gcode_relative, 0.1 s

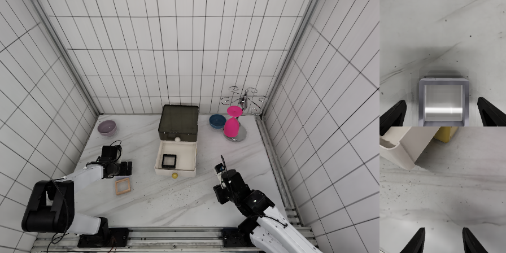R 181 -198 125, 55 27 -79, 44 -90 0, 50. L 310 298 40, 44 1 -90, 4 -100 1, 91. Camera -127 -62 902, 65 0 -76, 0 -100 0

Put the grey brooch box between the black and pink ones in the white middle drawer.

T1 G91 G1 X0.0 Y0.0 Z0.0 A0.0 B0.0 C0.0 S50.1
T2 G91 G1 X0.2 Y0.3 Z-4.0 A0.0 B0.0 C0.0 S92.0
